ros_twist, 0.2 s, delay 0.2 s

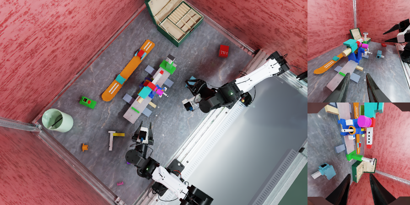R 221 -104 209, 88 0 -48, 48 0 88, 40. L 256 178 189, 49 -86 -14, -87 -49 0, 34. Camera 149 255 1323, 13 -16 -98, -77 -64 0

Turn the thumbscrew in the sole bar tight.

right_twist: {linear: {x: 0.039, y: 0.106, z: -0.040}, angular: {x: -0.49, y: -0.47, z: 0.23}}
right_gripper: {position: 0.041}
left_twist: {linear: {x: 0.000, y: 0.000, z: 0.000}, angular: {x: 0.00, y: 0.00, z: 0.00}}
left_gripper: {position: 0.034}
